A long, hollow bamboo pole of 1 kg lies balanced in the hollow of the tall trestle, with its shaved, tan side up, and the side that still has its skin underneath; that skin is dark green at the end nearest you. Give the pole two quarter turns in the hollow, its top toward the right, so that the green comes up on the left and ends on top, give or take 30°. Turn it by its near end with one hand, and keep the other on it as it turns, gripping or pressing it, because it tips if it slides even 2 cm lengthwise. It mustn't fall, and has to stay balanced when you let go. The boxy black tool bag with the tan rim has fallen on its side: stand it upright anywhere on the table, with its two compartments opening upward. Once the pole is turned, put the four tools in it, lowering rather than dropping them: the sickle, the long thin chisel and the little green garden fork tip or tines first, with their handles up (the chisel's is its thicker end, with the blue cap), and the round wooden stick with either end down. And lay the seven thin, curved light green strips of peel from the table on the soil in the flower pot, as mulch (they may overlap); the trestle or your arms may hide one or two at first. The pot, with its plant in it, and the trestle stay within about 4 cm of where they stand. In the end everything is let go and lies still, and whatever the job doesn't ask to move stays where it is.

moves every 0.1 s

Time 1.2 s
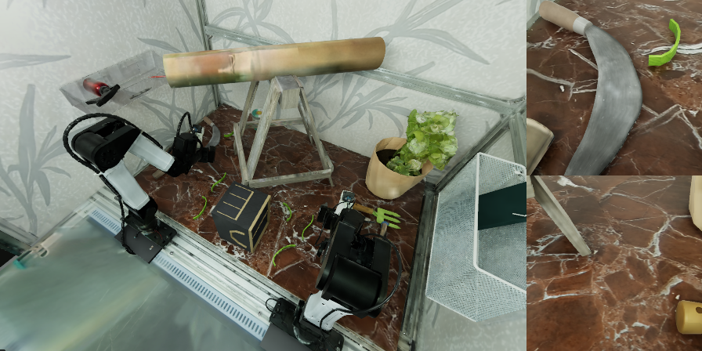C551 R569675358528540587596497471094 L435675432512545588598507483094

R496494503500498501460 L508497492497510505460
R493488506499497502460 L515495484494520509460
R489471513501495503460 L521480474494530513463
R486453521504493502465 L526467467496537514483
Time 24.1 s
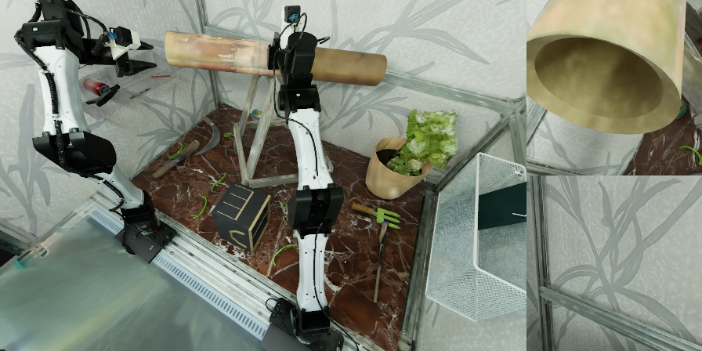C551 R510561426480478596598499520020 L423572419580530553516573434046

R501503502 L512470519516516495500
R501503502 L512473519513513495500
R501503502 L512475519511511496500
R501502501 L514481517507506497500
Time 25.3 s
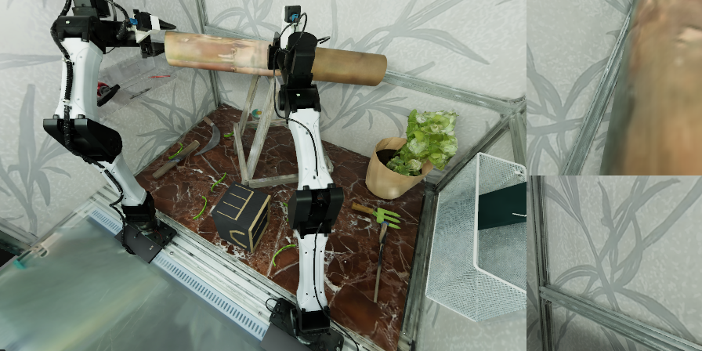C551 R511561426480478596598500520020 L438565430588520542509581443046

R500502501 L509494496502499499500
R500502501 L504495498
R500502501 L501496499
R500502501 L499494498
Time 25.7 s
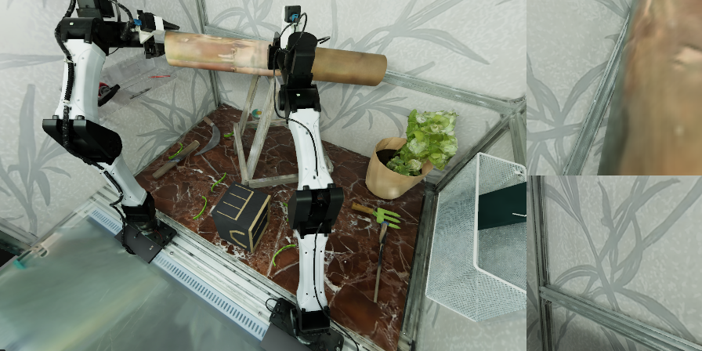C551 R511561426480478596598500520020 L440565430589519542509581443046

R500502501 L499493497
R500502501 L499494497
L499494497
R500502501 L499496498
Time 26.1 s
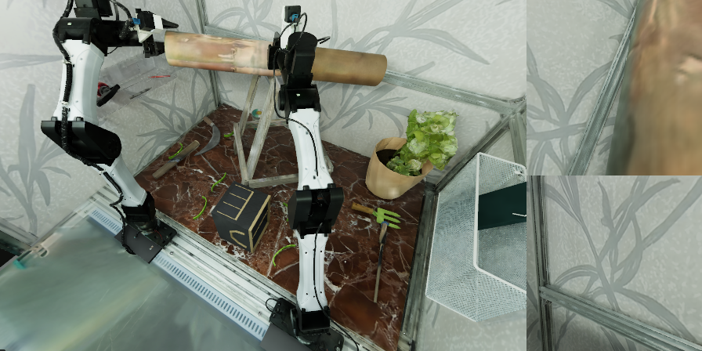C551 R511561426480478596598500520020 L440564429588518543510582444046

R500502501
R500502501
R500502501
R500502501
R500502501
R500502501
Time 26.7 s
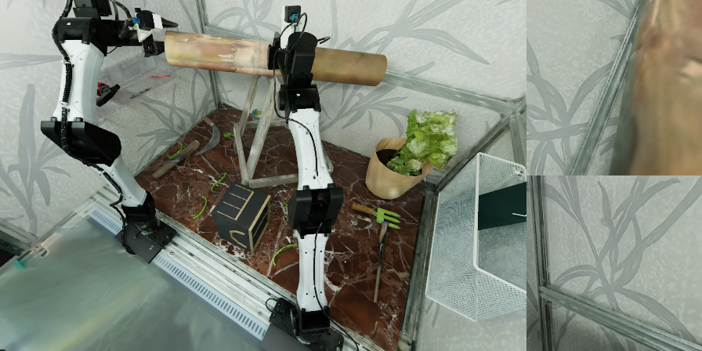C551 R511561426480478596598500520020 L440563429588518544511582444046

R500502501 L500501501499500500479
R500502501 L500501501499500500479
R500502501 L499507497495498501489
R500502501 L497513494492496502500
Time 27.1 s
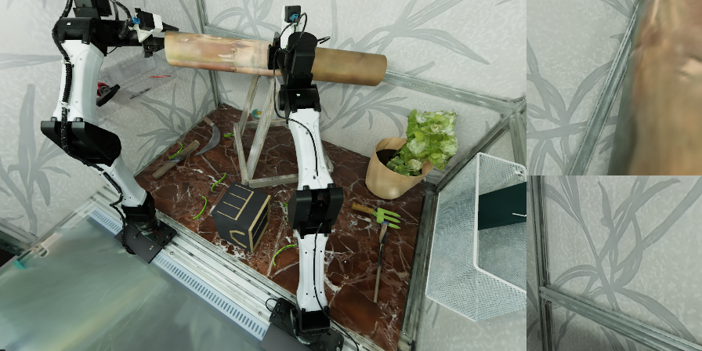C551 R511561426480478596598500520020 L440563429588518544511582444025

R500502501 L497516491489495503500
R500502501 L496517488489495503500
L497518486488495503500
R499502501 L497519486488496503500
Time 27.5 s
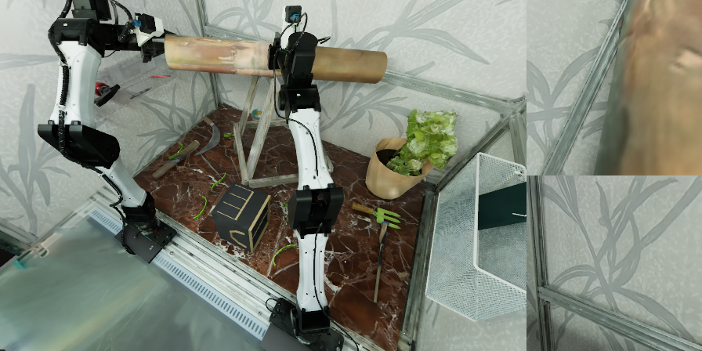C551 R511561426481478596598500520020 L439567427585524547512578438025

R498502501 L497519486488496503500
R498502500 L498520487488496503500
R498501500 L498519488488496502500
R497501500 L498519488488497502500
